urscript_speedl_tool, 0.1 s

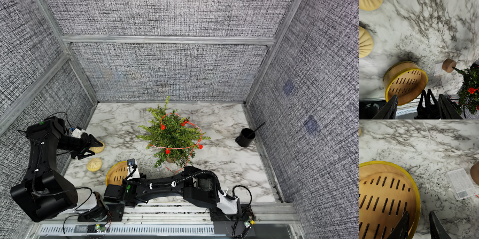R -198 775 285, -14 68 72, 98 -2 21, 27. L -385 664 367, 45 85 27, 70 -52 48, 55. Camera 860, 1 77 64, 100 -1 0

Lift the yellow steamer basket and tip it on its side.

speedl(in_tool([0.000, 0.000, 0.000, 0.00, 0.00, 0.00]), a=5) # right
rq_move(180) # right
speedl(in_tool([-0.057, 0.065, -0.051, -0.42, 0.18, -0.51]), a=5) # left
rq_move(133) # left
